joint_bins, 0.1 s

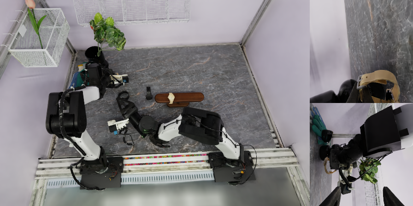R joints 73 128 63 76 31 -97, 247 199 175, 74 65 17, -14 -9 99, 61. L joints -1 102 51 18 12 94, 476 264 94, 82 -22 -54, -54 6 -84, 3. Camera -110 40 841, 46 0 -89, -4 -100 -2

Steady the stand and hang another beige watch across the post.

128 128 129 127 129 128 173 123 124 140 100 119 115 0
